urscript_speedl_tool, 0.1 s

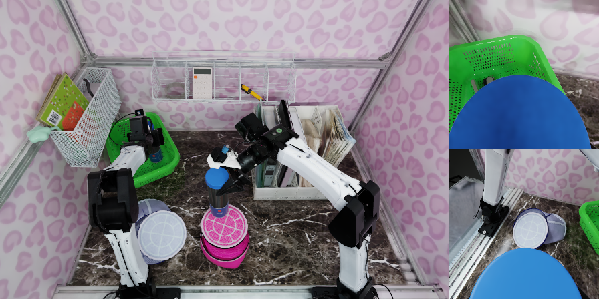R -31 600 372, -79 51 -34, -38 2 92, 64. L -323 728 682, -20 58 79, 97 1 24, 82. Camera 885, -1 77 64, 100 1 0

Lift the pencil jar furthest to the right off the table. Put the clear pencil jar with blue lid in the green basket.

speedl(in_tool([0.000, 0.000, 0.000, 0.00, 0.00, 0.00]), a=5) # right
rq_move(192) # right
speedl(in_tool([0.017, 0.008, -0.032, -0.06, 0.05, 0.01]), a=5) # left
rq_move(27) # left
